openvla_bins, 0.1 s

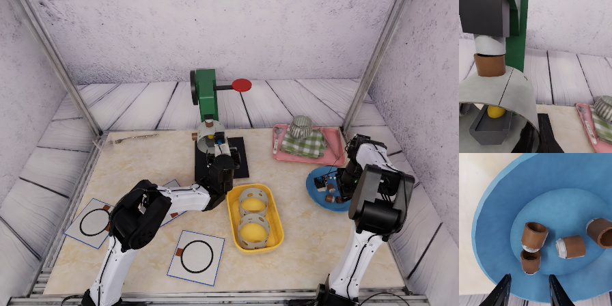R 406 146 939, 4 65 76, 3 -76 65, 39. L -15 -42 927, 2 -77 63, 99 -8 -12, 4. Camera 875, -2 -65 -76

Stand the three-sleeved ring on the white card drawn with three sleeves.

128 128 128 128 128 128 114 128 128 128 128 127 129 0
